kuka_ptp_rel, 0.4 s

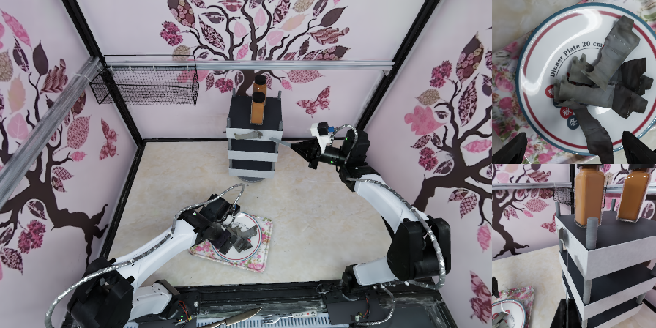R joints 2 84 62 14 -60 -5, 391 -143 321, 46 89 -8, 89 -46 -3, 2. L joints -42 74 46 -43 4 7, 200 124 79, 22 -24 -94, -74 -68 0, 93. Camera -112 80 870, 62 -7 -78, -9 -100 2

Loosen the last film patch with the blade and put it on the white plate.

R: GRIP(0.0)
L: PTP_REL {A1 0.38, A2 -1.85, A3 5.17, A4 -6.79, A5 -0.17, A6 0.37}
L: GRIP(93.2)
